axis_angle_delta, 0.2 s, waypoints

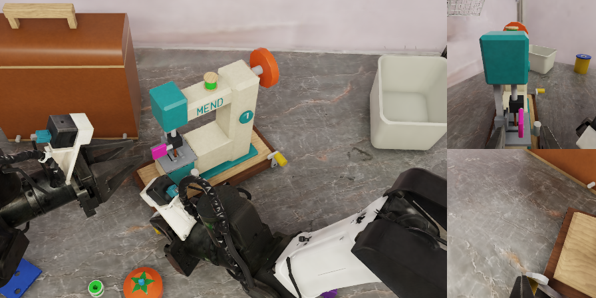R 282 75 52, 47 75 -46, 85 -53 -1, 0. L 334 111 170, 51 -86 0, -86 -51 0, 28. Camera -29 0 681, 59 -4 -81, -2 -100 4

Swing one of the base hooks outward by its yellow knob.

right position: -0.8 -3.4 -0.3; rotation: -0.54 0.28 -0.80 3.1
left gripper: 2.8
